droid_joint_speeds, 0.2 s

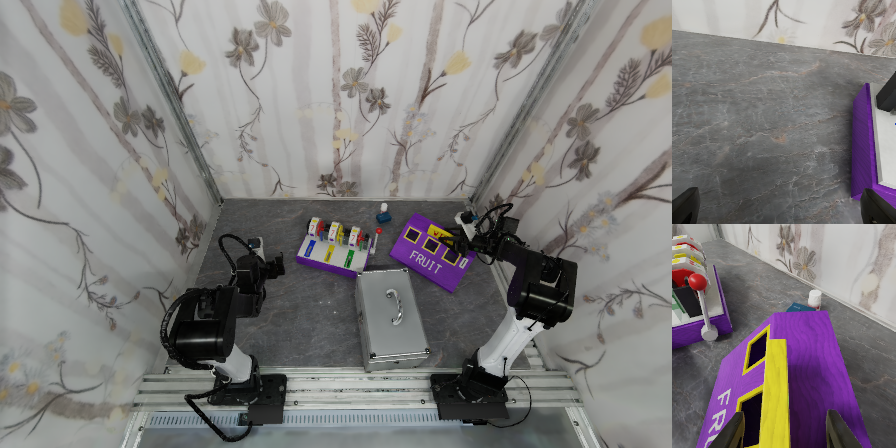R joints -22 109 68 -10 -63 -47, 448 -323 135, 58 72 -37, 77 -64 -4, 51. L joints 1 91 22 45 4 -7, 389 301 93, 91 -6 -41, -1 -99 11, 97. Camera -127 73 901, 63 -1 -77, -1 -100 1

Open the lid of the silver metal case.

[0.00, -0.52, -0.15, -0.36, 0.14, 0.20, 0.44, 0.00, 0.00, 0.00, 0.00, 0.00, 0.00, 0.00]
